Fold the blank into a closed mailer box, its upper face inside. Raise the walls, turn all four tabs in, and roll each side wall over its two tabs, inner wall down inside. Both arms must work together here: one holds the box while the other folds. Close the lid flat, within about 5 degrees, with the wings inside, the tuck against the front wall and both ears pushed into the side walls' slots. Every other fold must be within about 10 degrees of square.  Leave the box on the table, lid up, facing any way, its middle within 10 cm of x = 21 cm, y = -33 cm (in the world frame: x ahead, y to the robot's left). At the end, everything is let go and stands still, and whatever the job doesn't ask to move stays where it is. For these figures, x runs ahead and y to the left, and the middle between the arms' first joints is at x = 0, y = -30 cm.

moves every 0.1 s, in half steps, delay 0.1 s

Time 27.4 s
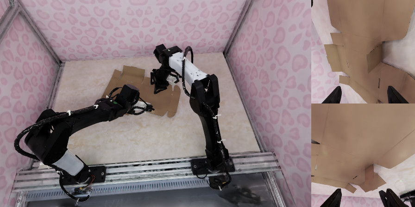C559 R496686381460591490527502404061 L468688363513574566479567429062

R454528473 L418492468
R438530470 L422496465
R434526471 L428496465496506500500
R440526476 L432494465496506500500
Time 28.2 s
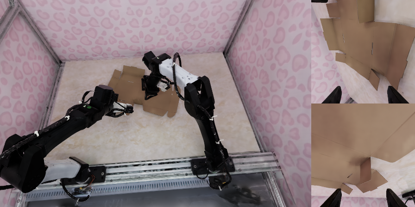C559 R483691374459591488527500404060 L446682357510574566480567428062

R473522488 L470502476496506498500
R479522489 L478506476496506498500
R483522491 L483506479496506498500
R486520493 L483510479496504498500
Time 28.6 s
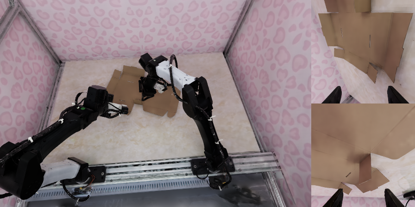C559 R479692372459590488526500404057 L441681356510574566479567428062

R486520493 L481508481496504496500
R486520493 L481506481496504496500
R488520493 L487508481496504496500
R492518495 L495508482496504496500
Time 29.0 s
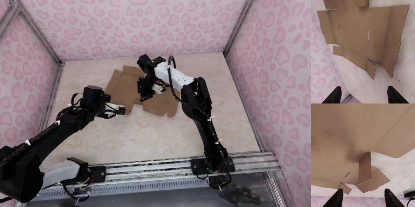C559 R477693372458590488526500403057 L438681355510574566479567428062

R496516496 L499512484496504496500
R498514498 L499510486
R498514498 L497510486
R498514498 L497510486
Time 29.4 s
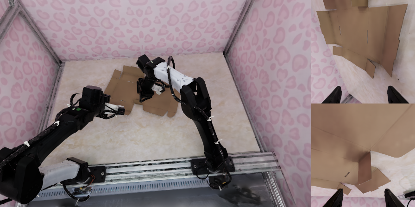C559 R477694371458590488526500403057 L438681355511575566479566428062

R498514496 L499508490
R498510496 L502502494
R500504500
hold
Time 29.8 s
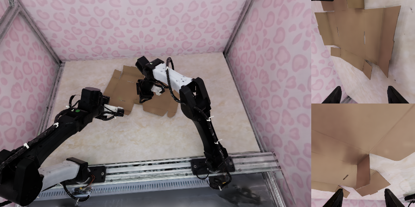C559 R476695371460591489527500404057 L437682353513575565479566428062

hold
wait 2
R494512500
R488524497
R484532497
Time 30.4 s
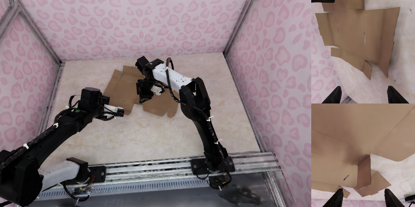C559 R476696371460591489526500404057 L438682353513575565479566428062

R484532495
R486520495
R490514497500500502482
R490512497500500502482
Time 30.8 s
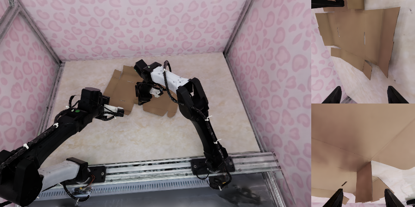C559 R474701370460591489527500404052 L438682353513575565479566428062

R490516497500500500491
R490520495
R490520493
R492514493500500500482
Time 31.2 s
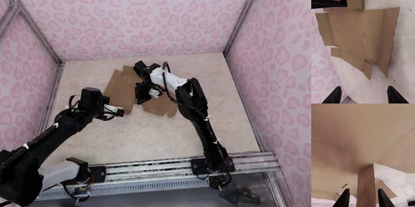C559 R473703370460591489527500404039 L438682353513575565479566428062

R496508496500500500482
R498502498500500500491
hold
hold
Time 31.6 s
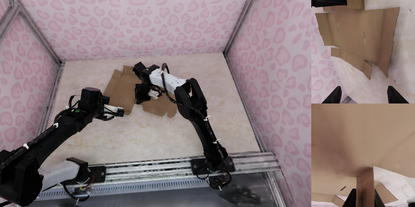C559 R472704370460591489527500404022 L438682353513575565479566428062

hold
R498500498500500500492
R498500498500500500492
hold
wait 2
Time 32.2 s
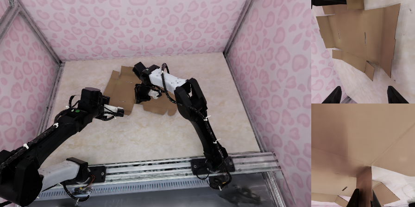C559 R472704370460591489526500404014 L438682353513575565479566428062

hold
R500500498500500502495
R500500498500500502495
hold
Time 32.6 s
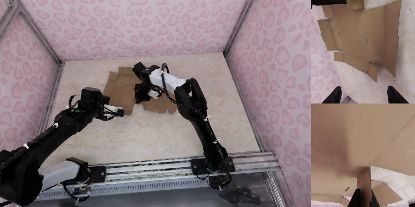C559 R472704370460591490526500403012 L437682353513575565479566428062

R500494500
R498490502
R498490502
R498490502500500502492
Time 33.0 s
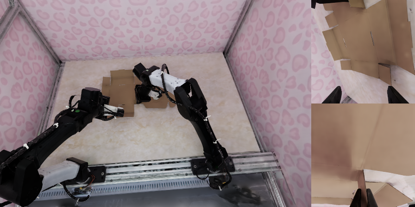C559 R473705370461591489526499403008 L437682353513575565479566428062

R498490502500500502492
R498492502
R500492504
R500492504
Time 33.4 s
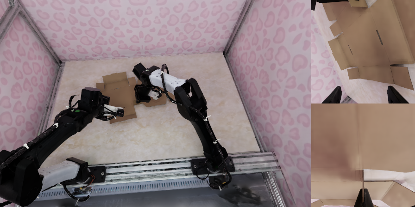C559 R472705370460591489526500404001 L437682353513575565479566428062

R500492504
R500494504
R500496502
hold
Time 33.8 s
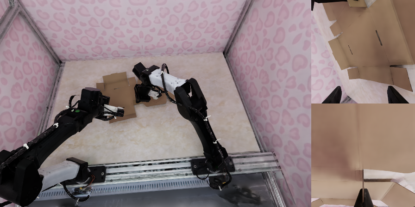C559 R472705370460591489526500404001 L437682353513575565479566428062

hold
R500492502 L500500500493490491500
R498486502 L500500500485480483500
R512486501500488500500 L502500504480472475500
R526490498500476500500 L505494510478466468500
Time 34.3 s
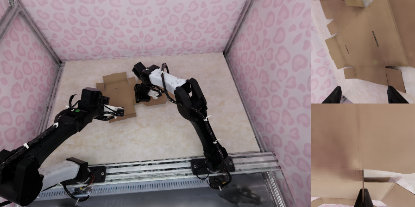C559 R472703370460591489527500404001 L437683352512578562486563424062

R536498495500466500500 L509492511478464466500
R547504493498462498500 L513494509478464464500
R547508493498460498500 L516496507476466464500
R545512489498458496500 L515498509475464462500
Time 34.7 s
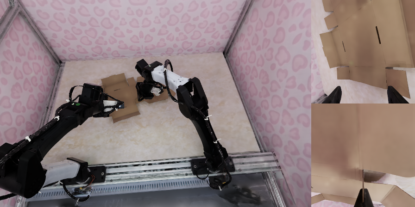C559 R476700371461591485539502408001 L437683353512582556508555417062

R543520485499456492500 L517496509475464462500
R543526481499456488500 L519496511475464462500
R545526483501456486500 L521496510475466462500
R549524485503456484500 L521496511475466462500
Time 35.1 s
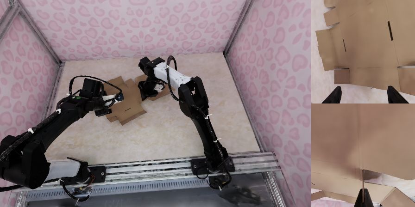C559 R480699371464591481554503416001 L438683354516585550529544415062

R551524489505456482500 L523498512475466462500
R551524491505456482500 L525498512477466462500
R551526491505456480500 L525498512477464462500
R551526491505456480500 L525496514475464462500
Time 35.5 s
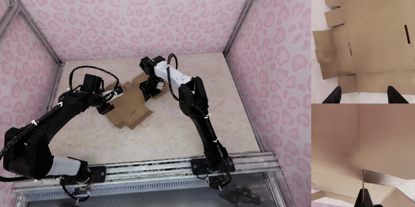C559 R485698369472593478571505430001 L441684356522588542552526419062

R553526494507456482500 L527494516475464462500
R551524493507456482500 L527494518475466462500
R550522495509458483500 L529496516475466462500
R551520493509458483500 L529498516475466462500
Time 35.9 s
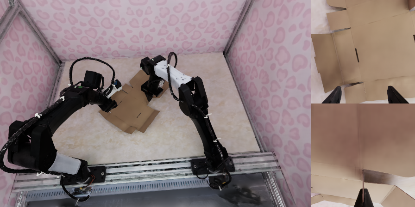C559 R490699369480595478584505445001 L443684358529589536570507428062

R551518491509456483500 L529498516475466462500
R549510491511456485500 L529496518475466462500
R546502495513456487500 L529496520477466462500
R542494497517456489500 L531494522477464462500
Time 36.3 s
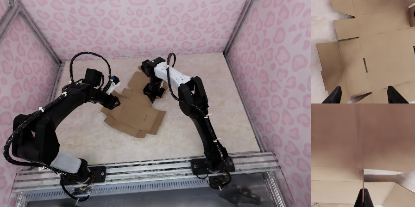C559 R495703368489597478592502462001 L446685359537588531581487443062

R538490503519456493500 L533494522477464462500
R534490504521456493500 L532492526479464462500
R530492508516456495500 L532492530479466462500
R528494508512456495500 L532492532481466463500
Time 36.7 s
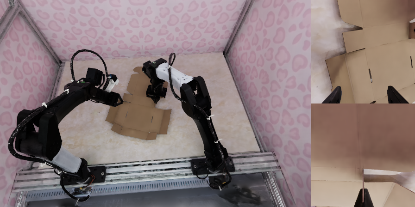C559 R499702367495598482598502480001 L449687360544585528587468462062

R524496508508456497500 L534492534481466461500
R524496504506454496500 L534490534481464461500
R520500501506466494500 L526502528484472467500
R518504499504478494500 L518512523488478473500
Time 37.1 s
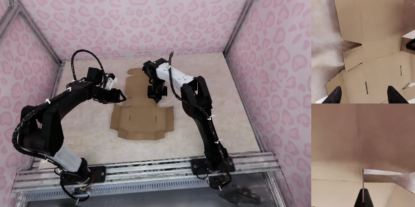C559 R500702367497599484600503499001 L453687363552581527585451482062

R516506499504486494500 L513520515491486479500
R516508501504492494500 L509526509493490483500
R514506501504494494500 L508524507493492485500
R514506501504496494500 L505522508495494488500
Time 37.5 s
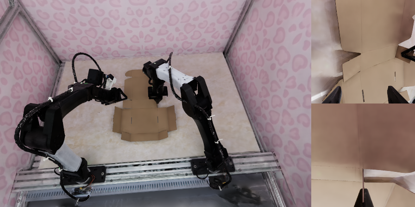C559 R501703367498599484600503505001 L454690364556578528582443493062

R514506501504496494500 L505520508497494488500
R514508501504496494500 L506524506497496490500
R512506503504496494500 L506520504497498492500
R514504503504496494500 L506512506498500494500
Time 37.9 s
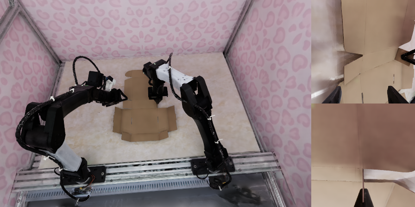C559 R501704367498599484600503505001 L454692365558576529580440498062

R514502503504496494500 L506508506500502494500
R512502501504496494500 L504506504
R512502501504496494500 L504508502
R514502501504496494500 L504508502
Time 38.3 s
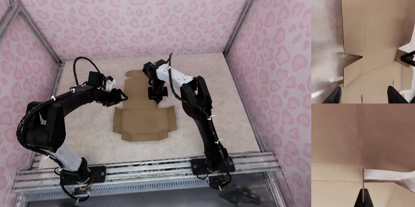C559 R501704367498599484600503506001 L455693365558576530579439498062

R512500503504496496500 L502508500
R508498503 L502504500
R506498502
hold
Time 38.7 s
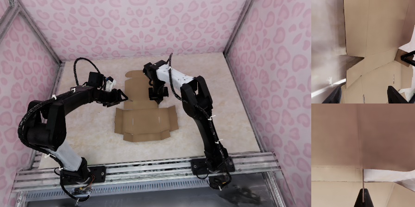C559 R502704367500599485600501507001 L455694365560575529578438499062

hold
hold
hold
hold
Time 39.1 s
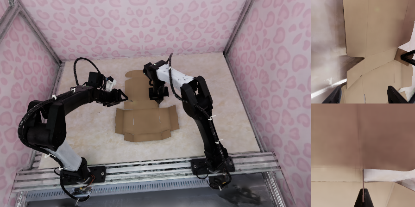C559 R503704367501599486600500508001 L455693365560575529578438497062

hold
L502530506
L505558512500496500500
L505562512
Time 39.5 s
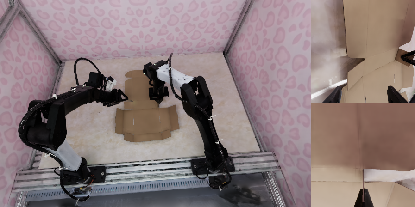C559 R503704367501599486600500508001 L455695366560575529578438497062

L507548509
L509524515
L513506515506498500500
L515504509
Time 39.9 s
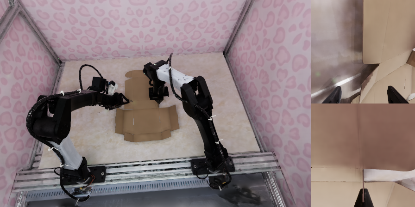C559 R503704367501599486600500508001 L455704367560575528578438499062

L522502504
L528500504
L528496504
L530494504
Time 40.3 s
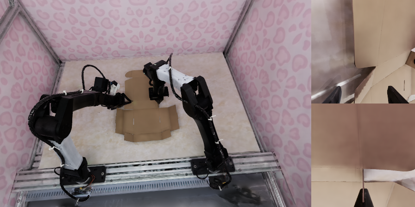C559 R503704367501599486600500508001 L458704367561574528578437497062

L524478502500494502500
L518462499502494502500
L518454499502494502500
L522446500502494500500
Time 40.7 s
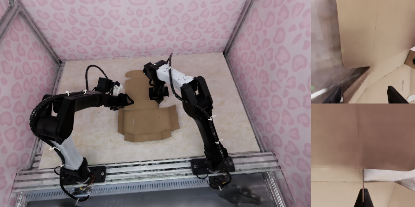C559 R503704367501599486600500508001 L461704365560575527578438498062

L530446500
L536450502
L534456502
L528460504
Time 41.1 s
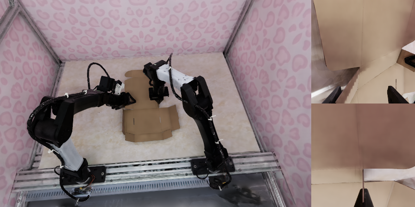C559 R503704367501599486600500508001 L465700365560575527578438498062

L522464504
L520466505
L522466506
L522466506
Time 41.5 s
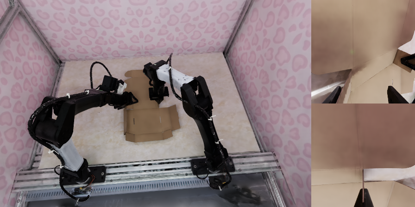C559 R503704367501599486600500508001 L468699364560575527578438499062

L520468507
L514470507
L510470507
L510470507
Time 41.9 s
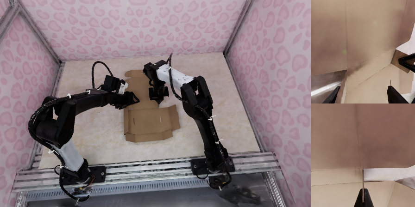C559 R503704367501599486600500508001 L470699364560575527578438500062

L510470507
L510470507
L508472507
L502480506
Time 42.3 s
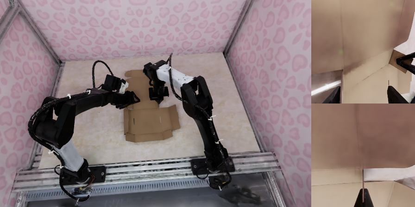C559 R503704367501599486600500508001 L471698364560575527579438500062

L500490506
L498500504
L498502502
hold
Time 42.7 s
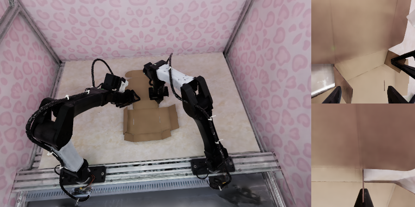C559 R502704368501599486600501508001 L471695365560575529578438500062

hold
L489496511
L476490522
L476488550
L479492571
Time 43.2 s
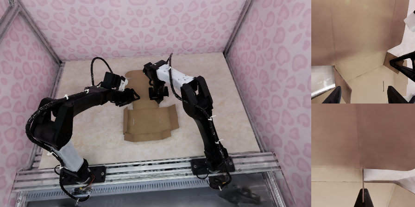C559 R502704368501599486600501508001 L470692368559574531578438499062

L487506575496506502500
L501530568492506501487
L510544561490506501487
L516552561490506499493
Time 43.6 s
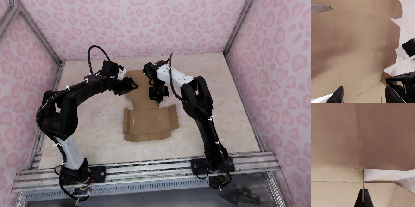C559 R502704368501599486600501508001 L469689383559574534579438498053

L518552565492506499489
L517548569492504499490
L517546571494504500495
R500498496516500501500 L509534539492504499500
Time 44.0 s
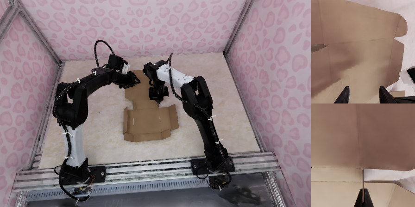C559 R502704368501599486600500508001 L473693396559574533579438498040

R500496494532500502500 L502526506492504499500
R500494494546502503500 L495518482490504499500
R489496507558500506500 L497508480492504499500
R483500519564500506500 L497502480494504500500
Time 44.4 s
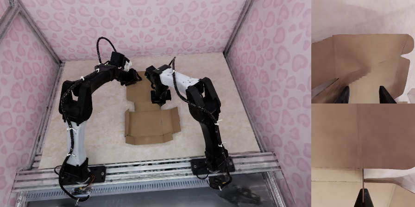C559 R505703362500600496600500507001 L474694399558575532579439499040

R482504525566500507500 L500494478
R482502531568502507500 L500488476
R482500533570502507500 L500484474
R484496533570502509500 L498484472
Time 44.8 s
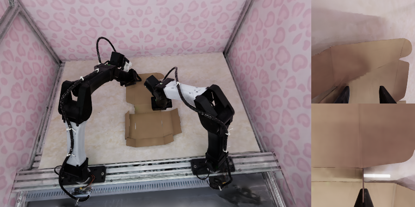C559 R505703359498598520600500509001 L473693398558575531579439500040

R484496533572504509500 L498490472
R484496533572504509500 L500494470
R484498531572506509500 L502498468
R486498531570506509500 L502498466
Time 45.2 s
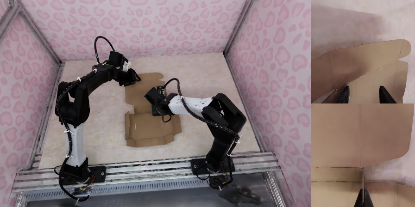C559 R505703357495588547599500511001 L473691396558575531579439499040

R488500529569506511500 L504498464
R490498529551508510500 L504500474
R492498526550508507500 L504500476
R493500520548506507500 L504502478
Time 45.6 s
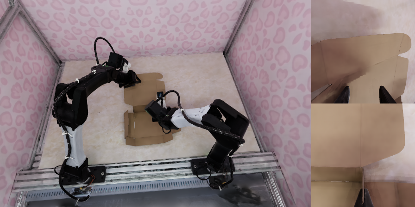C559 R504704357492573568599501511001 L473690392558575530579439499040

R495500520546506505500 L502502478
R491498515548504505500 L504502478
R493500514550504507500 L504500478
R495500512546504507500 L503502480
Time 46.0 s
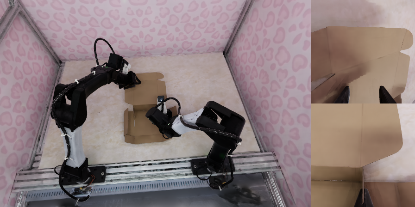C559 R504705358491559580599501511001 L473689390559576530579439500040

R495496512532504506500 L503502486
R497494512520504503500 L501502492
R497494510514504503500 L501504492
R499496508512504503500 L499506492
